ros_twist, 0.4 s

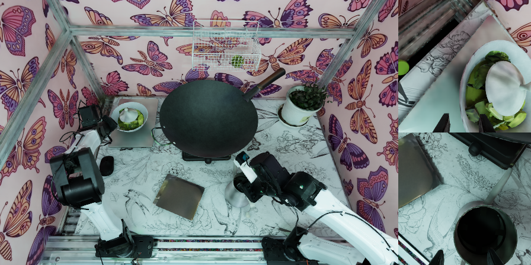R 185 -118 198, 37 36 -86, 63 -77 -5, 40. L 480 445 110, 69 6 -72, 55 -69 47, 28. Camera -92 47 937, 55 0 -84, 2 -100 2

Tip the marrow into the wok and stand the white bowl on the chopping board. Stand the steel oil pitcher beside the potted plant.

right_twist: {linear: {x: -0.008, y: 0.005, z: -0.002}, angular: {x: 0.00, y: 0.01, z: 0.01}}
right_gripper: {position: 0.038}
left_twist: {linear: {x: 0.002, y: 0.001, z: 0.002}, angular: {x: -0.01, y: -0.01, z: 0.00}}
left_gripper: {position: 0.028}
